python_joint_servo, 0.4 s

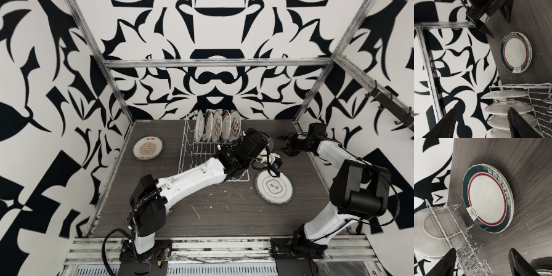R joints -16 104 73 -27 -35 50, 450 -334 129, 58 42 -69, -58 -38 -72, 59. L joints -57 109 98 -14 -21 82, 346 -148 278, 74 -52 -42, -32 27 -91, 59. Camera -53 68 803, 63 -1 -78, -1 -100 1
right.servo_j([-0.272, 1.810, 1.273, -0.467, -0.616, 0.879])
right.gripper.move(0.059)
left.servo_j([-0.998, 1.911, 1.714, -0.236, -0.374, 1.437])
left.gripper.move(0.059)

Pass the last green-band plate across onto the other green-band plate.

right.servo_j([-0.273, 1.794, 1.276, -0.481, -0.611, 0.874])
right.gripper.move(0.060)
left.gripper.move(0.060)
